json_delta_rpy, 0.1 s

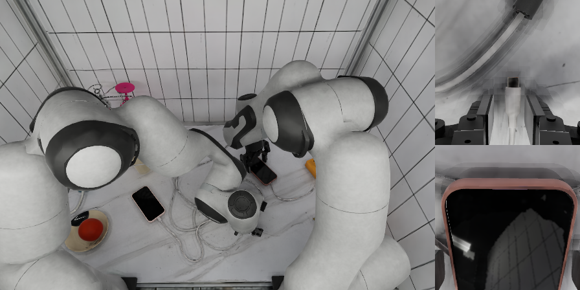R 485 -216 16, -25 -19 -95, 60 -80 0, 85. L 213 -140 21, 19 -10 -98, -49 -87 0, 23. Camera -111 -49 892, 63 0 -78, -1 -100 -1

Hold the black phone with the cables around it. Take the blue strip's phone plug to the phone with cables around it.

{"right": {"grip": 0.53}, "left": {"position": {"x": 0.1, "y": 0.3, "z": 0.0}, "rotation": {"roll": 0.0, "pitch": -0.2, "yaw": 0.1}, "grip": 0.00}}
